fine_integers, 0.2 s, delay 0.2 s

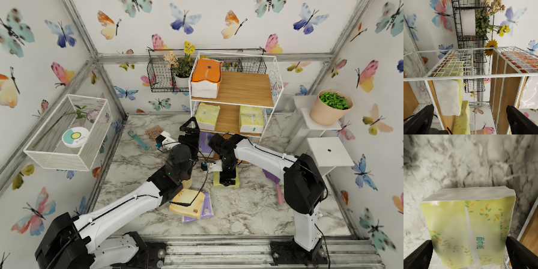R 300 -50 60, 1 0 -100, 100 -6 1, 89. L 362 94 318, 99 -15 0, -1 -6 100, 89. Camera -51 62 797, 63 0 -78, -1 -100 0
30012,-5002,5980,22832,21557,106,8912,36204,9425,31836,13170,10631,11403,8861

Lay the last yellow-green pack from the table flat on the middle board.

29959,-5166,3630,22833,21539,13,6001,36204,9426,31817,13197,10636,11406,8940
